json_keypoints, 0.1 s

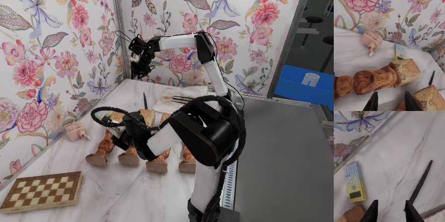R 524 -293 173, 54 -7 -84, -56 -77 -30, 39. L 406 118 151, 86 -41 -31, -22 -84 49, 38. Camera 11 595 675, 28 -75 -59, -94 -34 -1
{"right": {"points": [459.9, -285.0, 274.5, 540.8, -270.1, 182.2, 507.7, -315.7, 164.7]}, "left": {"points": [302.7, 166.8, 188.3, 399.3, 93.1, 165.8, 412.3, 142.2, 136.9]}}

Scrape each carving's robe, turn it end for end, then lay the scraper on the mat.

{"right": {"points": [469.3, -292.4, 256.5, 534.6, -285.2, 152.0, 494.4, -324.9, 140.1]}, "left": {"points": [302.4, 144.8, 210.9, 389.6, 59.7, 191.1, 404.5, 103.3, 155.3]}}
